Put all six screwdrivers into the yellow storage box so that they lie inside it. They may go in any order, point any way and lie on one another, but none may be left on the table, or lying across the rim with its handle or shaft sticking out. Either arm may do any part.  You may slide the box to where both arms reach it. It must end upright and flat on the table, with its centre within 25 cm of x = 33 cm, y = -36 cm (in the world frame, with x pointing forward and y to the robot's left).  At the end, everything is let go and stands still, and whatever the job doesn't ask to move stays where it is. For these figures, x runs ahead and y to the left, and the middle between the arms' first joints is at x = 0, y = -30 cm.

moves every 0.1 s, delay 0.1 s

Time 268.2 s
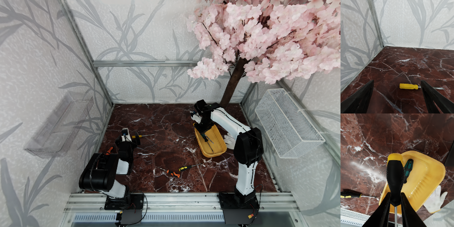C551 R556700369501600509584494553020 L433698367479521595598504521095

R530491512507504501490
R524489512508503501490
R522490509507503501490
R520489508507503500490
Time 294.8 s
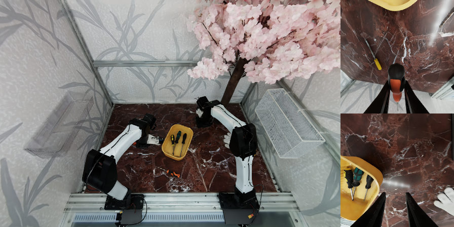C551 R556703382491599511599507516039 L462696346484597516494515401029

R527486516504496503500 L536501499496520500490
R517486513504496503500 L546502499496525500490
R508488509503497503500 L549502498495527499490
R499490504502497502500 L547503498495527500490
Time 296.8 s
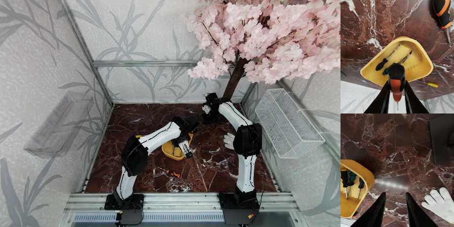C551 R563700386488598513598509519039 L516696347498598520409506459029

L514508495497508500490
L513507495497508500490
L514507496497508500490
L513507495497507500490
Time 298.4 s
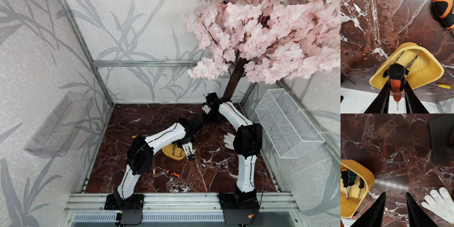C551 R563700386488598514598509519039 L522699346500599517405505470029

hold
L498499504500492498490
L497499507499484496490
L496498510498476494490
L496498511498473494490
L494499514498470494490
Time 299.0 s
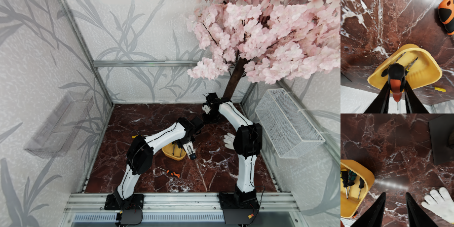C551 R563700386488598514598509519039 L522698347501599516410508456029

L493501514497469494490
L493502513497469494490
L494501513497469494490
L494500513497468494490
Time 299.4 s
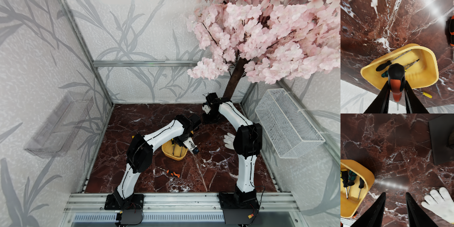C551 R563700386488598514598509519039 L520698350502599514427511433029

L495500514496468494490
L494500514496468494490
L494501513496468494490
L493501513496469495490
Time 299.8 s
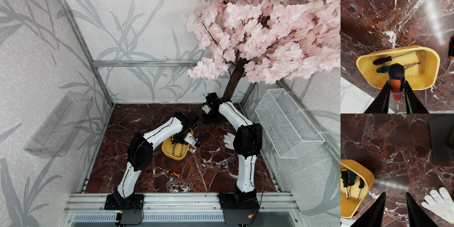C551 R563700386488598514598509519039 L519697354504599512450512414029

L494501512496469495490
L494501514496469495490
L494501513496468495490
L494501513496468495490
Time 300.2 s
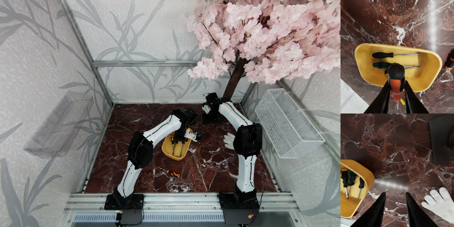C551 R563700386488598514598509519039 L518697357505599510476511403029

L494501513496468495490
L493501513496468495490
L494501514496468495490
L493501514496468495490
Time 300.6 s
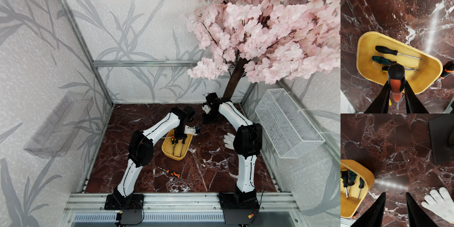C551 R563700386488598514598509519039 L517697360506599508506508400029

L494501514495468495490
L494501514495468495490
L494501514495468496490
L493501513495469496490
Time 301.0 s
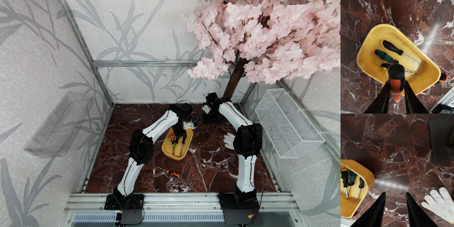C551 R563700386488598514598509519039 L516697364509599506534503406029

L493502513495469496490
L493502513495469497490
L493502514495468497490
L493502514495468497490
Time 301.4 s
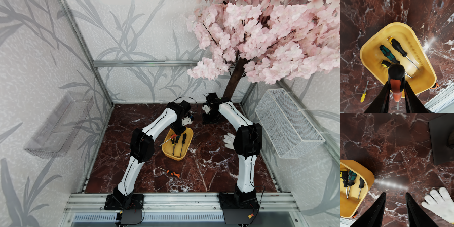C551 R563700386488598514598509519039 L515696367510599505559498419029

L492503513494468497490
L492503513494468497490
L492504513494468497490
L492507513495471498490
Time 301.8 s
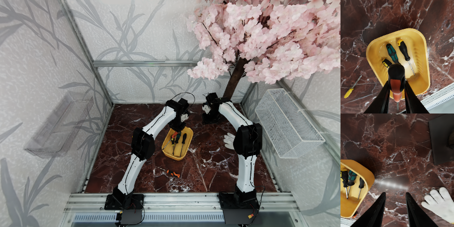C551 R563700386488598514598509519039 L514696370512599503580492440029

L493509515495474498490
L496515516497482499490
L499521517498488500490
L500527514499493500490
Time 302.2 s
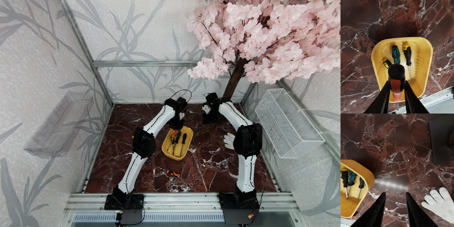C551 R563700386488598514598509519039 L513700374513599501589489457029

L501527513500496500490
L500525511501497500490
L498523510
L497523508
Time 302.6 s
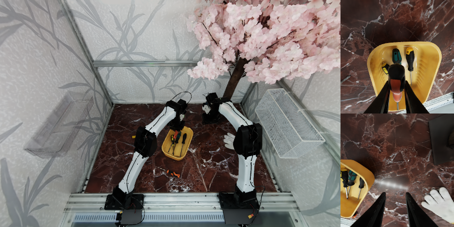C551 R563700386488598514598509519039 L514706375512599501590489458029

L497520508
L497517508
L497516508
L496516506
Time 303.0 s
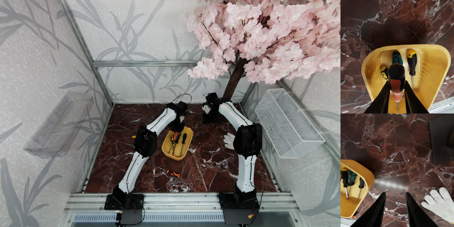C551 R563700386488598514598509519039 L514710375512599501590489458029

L495515506
L495512506
L495508506
L496504507
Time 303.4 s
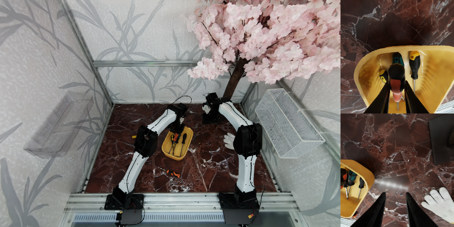C551 R563700386488598514598509519039 L514713375512599500590489458029

L495504506
L495504505
L495504505
L495503504
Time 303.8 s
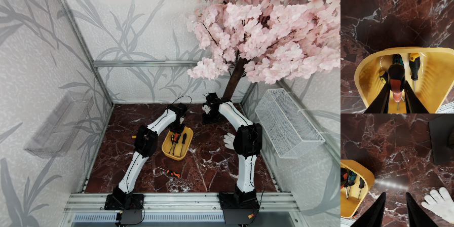C551 R563700386488598514598509519039 L514714376513599501590489459029

L496502503
L497501502
hold
hold
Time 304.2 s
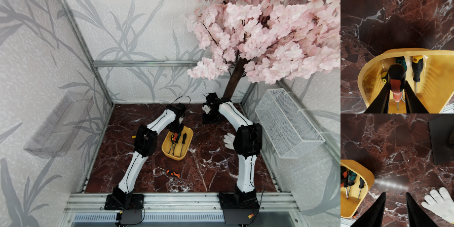C551 R563700386488598514598509519039 L513714377513599501591489460029

hold
L500499500500500500515
L500499500500500500515
L500499500500500500513
hold
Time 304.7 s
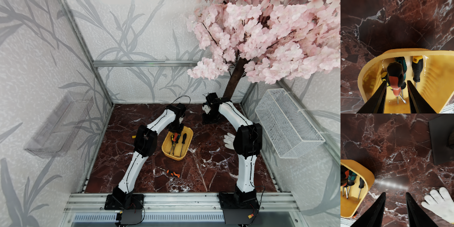C551 R563700386488598514598509519039 L513714377513599501591489460042

hold
hold
L499483500501503500500
L498468500501506501500
L491458501503511502500
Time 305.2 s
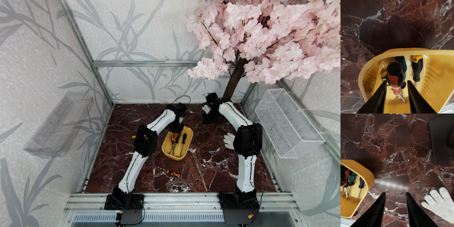C551 R563700386488598514598509519039 L513711377513599502591489459042

L483460499503515503500
L467480493498517508500
L457485492496518510500
L453487495498520508500
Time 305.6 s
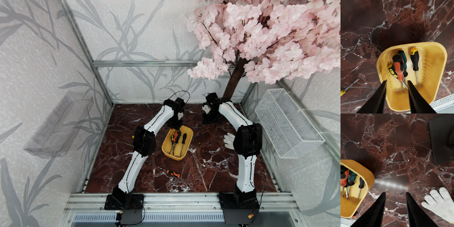C551 R563700386488598514598509519039 L507704377509600500585492448042

L452490496500522506500
L457492495501521505500
L460493499503522504500
L462496502504522503500
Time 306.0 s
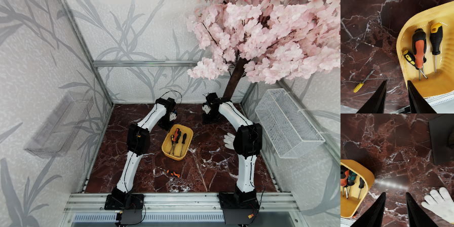C551 R563700386488598514598509519039 L492704376502600496576496435042

L465498502503521503500
L462499503503522503500
L462499504503522502500
L463499502503522502500
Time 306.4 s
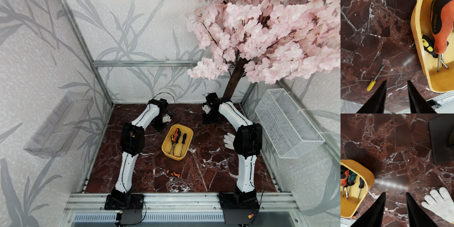C551 R563700386488598514598509519039 L479708375497600494563497423042

L462498502503522503500
L462498502502523503500
L465498502502521503500
L463500502501522503500
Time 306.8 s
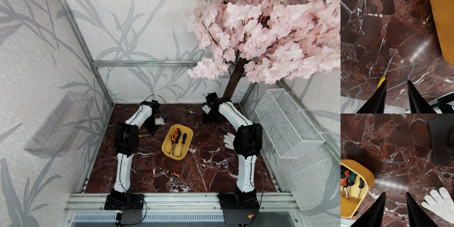C551 R563700386488598514598509519039 L466710376493600494549498413042

L462500501501521503500
L464499501501521503500
L476496501501516502500
L481495502501515501500
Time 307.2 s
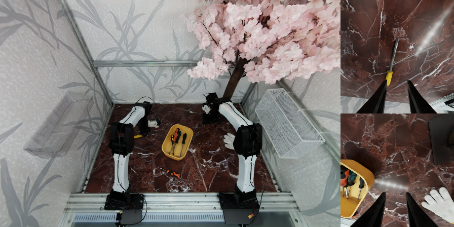C551 R563700386488598514598509519039 L453713376488599494535498407042

L485495501501513501500
L485496499500512501500
L484496498500510501500
L487494499501509501500
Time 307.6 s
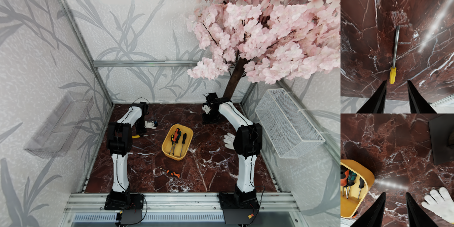C551 R563700386488598514598509519039 L448714376487599494526498404042

L490494499501508501500
L492493499501508500500
L492493499501507500500
L491494498501506500500
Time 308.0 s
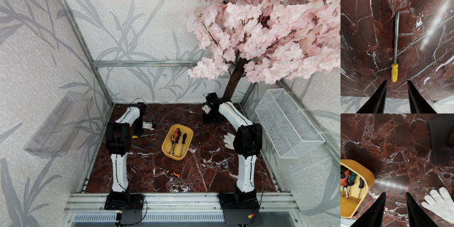C551 R563700386488598514598509519039 L445715376485599494521497402042

L493493498501506500500
L496492498501505500500
L499492499501504500500
L500491499
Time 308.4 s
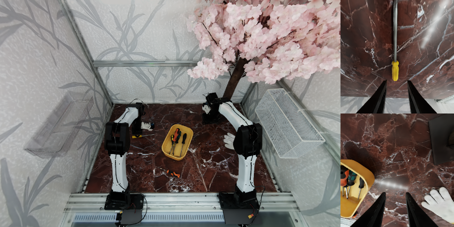C551 R563700386488598514598509519039 L443715376484599494518497402042

L500491498
L501491498
L501492498
L501496498
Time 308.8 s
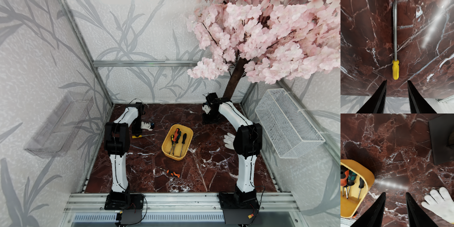C551 R563700386488598514598509519039 L443713376485599496516499401042

L500500497
L500502497
L500502497
L500501498
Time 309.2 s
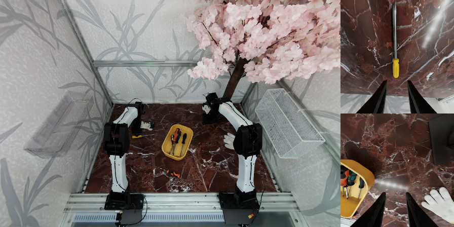C551 R563700386488598514598509519039 L443713376485599496516499401042

hold
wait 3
L499511501500500500510
L498518501501500501510
L498523503501500501506
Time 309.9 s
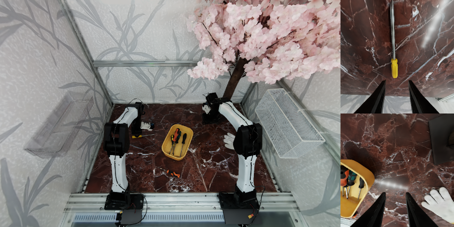C551 R563700386488598514598509519039 L443715375484599495516497401051

L497521507
L497518510503500501500
L497519508
L497520506
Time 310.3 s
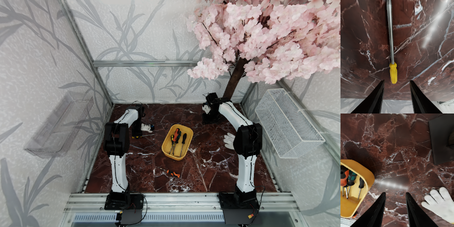C551 R563700386488598514598509519039 L443718375484599497516499401051

L497520505
L497521505
L497523503
L497521503499500501500
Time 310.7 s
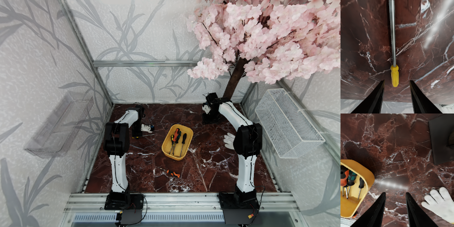C551 R563700386488598514598509519039 L442720376484599498516500401051

L498518503
L498514503
L498513503
L498513502
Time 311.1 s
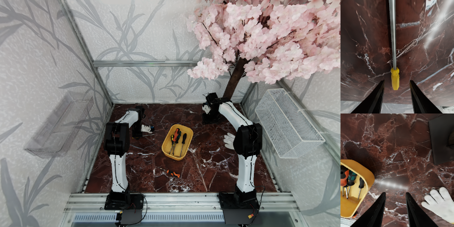C551 R563700386488598514598509519039 L442722376484599498515501401051

L498513501
L498511501
L499507501
L500502501
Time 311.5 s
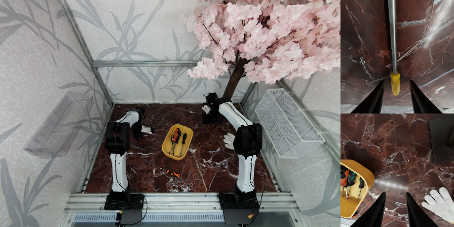C551 R563700386488598514598509519039 L442725376483599497516499401051

hold
hold
hold
L500500500500500500460
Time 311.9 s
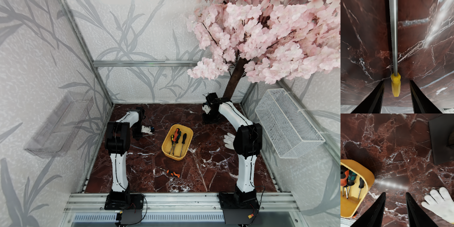C551 R563700386488598514598509519039 L442725376483599497516499401051

L500500500500500500460
L500500500500500500467
L500500500500500500484
L500500500500500500485
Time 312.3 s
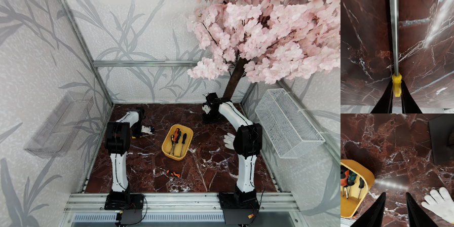C551 R563700386488598514598509519039 L442725376483599497516500401016

L500499500500500500485
L506484497500498500490
L513468494501496499490
L523451490501493498490
L531436489503490497490
L540426488505488496490
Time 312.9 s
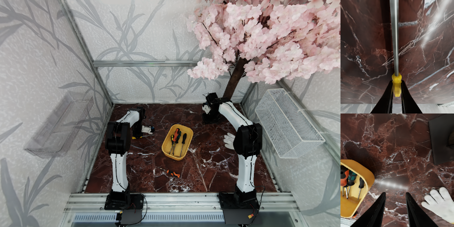C551 R563700386488598514598509519039 L445719374483598493520497402016

L543425484505486495490
L542438479503485495490
L540452475501485495490
L535463476500487495490
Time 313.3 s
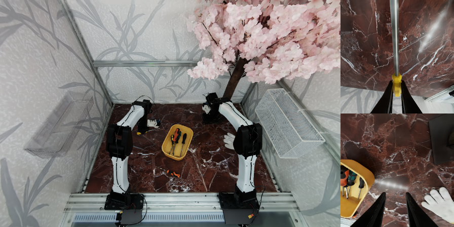C551 R563700386488598514598509519039 L458702371486599496530501405016

L538471477501487495490
L541475479503487495490
L546476478504487495490
L535478484504490495490
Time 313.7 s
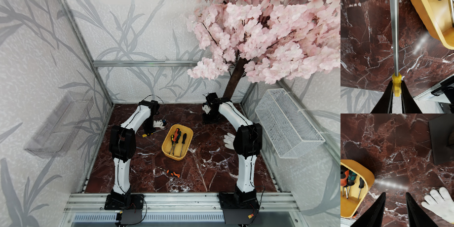C551 R563700386488598514598509519039 L469700365487599493538498408016

L534482484504489495490
L535486484504488495490
L540488482504487495490
L533488485503491495490
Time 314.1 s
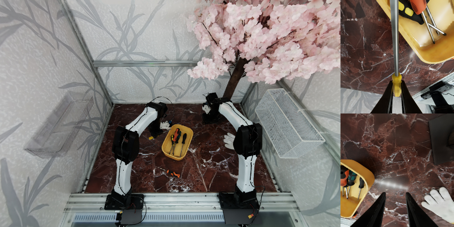C551 R563700386488598514598509519039 L479700360489599493546499411016

L534490484503491495490
L534492485503489495490
L538494484503488495490
L542496482503489494490
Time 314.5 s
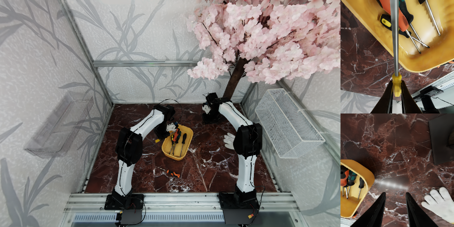C551 R563700386488598514598509519039 L489700356491599493552499414016

L542501482502490494490
L540506484501491495490
L532517488501493496490
L526527490500494497490
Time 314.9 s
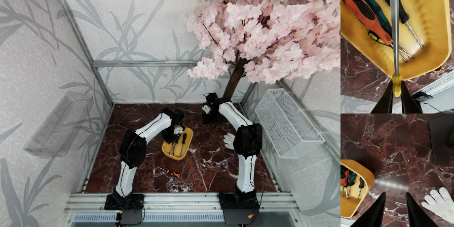C551 R563700386488598514598509519039 L501701350495600495556499417016

L517533494500496498490
L512531498501496498490
L510525502502497497490
L510514503502498497490
